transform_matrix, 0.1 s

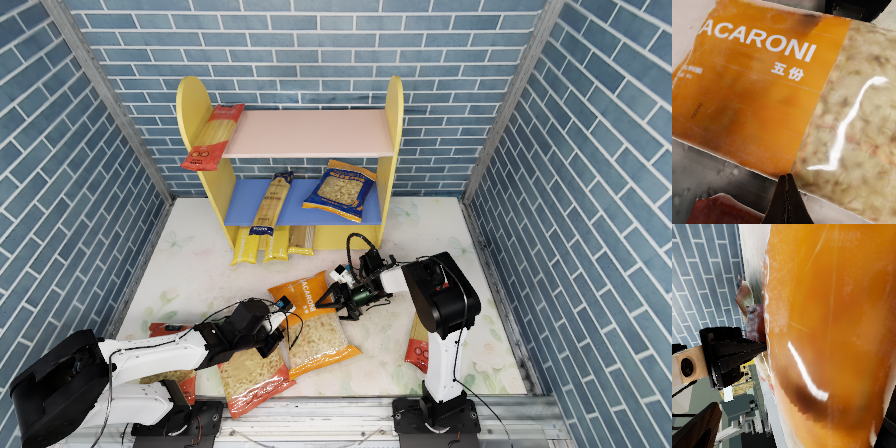R 254 -44 51, -23 91 -36, 6 -35 -93, 92. L 204 82 38, 43 -46 -78, -75 -66 -1, 0. Camera -123 -65 881, 64 -1 -77, -1 -100 0
right matrix: 0.972 0.060 -0.227 0.254 0.234 -0.353 0.906 -0.044 -0.026 -0.934 -0.358 0.051; gripper: 0.092
left matrix: 0.509 -0.748 0.427 0.204 -0.587 -0.664 -0.464 0.082 0.630 -0.015 -0.776 0.038; gripper: 0.000

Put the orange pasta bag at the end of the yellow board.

right matrix: 0.968 0.056 -0.244 0.242 0.248 -0.343 0.906 -0.013 -0.033 -0.938 -0.346 0.052
left matrix: 0.525 -0.740 0.420 0.207 -0.578 -0.673 -0.461 0.073 0.624 -0.001 -0.781 0.028
